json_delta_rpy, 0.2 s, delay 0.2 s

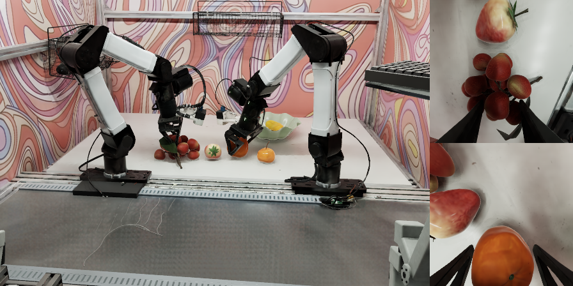R 235 -43 35, 26 28 -92, 87 -49 10, 94. L 177 161 76, 19 -15 -97, -98 -9 -18, 56. Camera -1072 -108 503, 94 10 -33, 11 -99 0

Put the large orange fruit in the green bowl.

{"right": {"grip": 1.00}, "left": {"position": {"x": 0.5, "y": 0.2, "z": -0.4}, "grip": 0.60}}
